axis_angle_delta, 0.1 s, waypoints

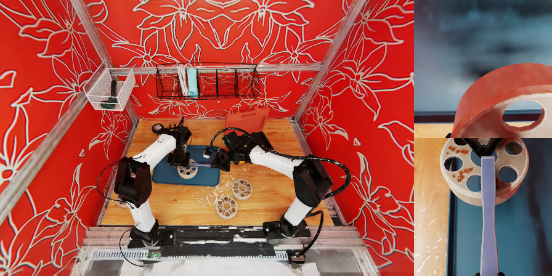R 284 9 127, 10 68 -73, 99 -16 0, 12. L 304 172 99, 0 0 -100, -15 -99 0, 41. Camera -143 45 865, 64 -2 -77, -5 -100 -2

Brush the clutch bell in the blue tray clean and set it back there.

right position: 0.2 -0.5 -0.7; rotation: -0.97 0.25 -0.01 7.2; gripper: 0.0
left position: 0.1 0.0 0.1; rotation: -0.17 -0.13 0.98 2.3; gripper: 2.0
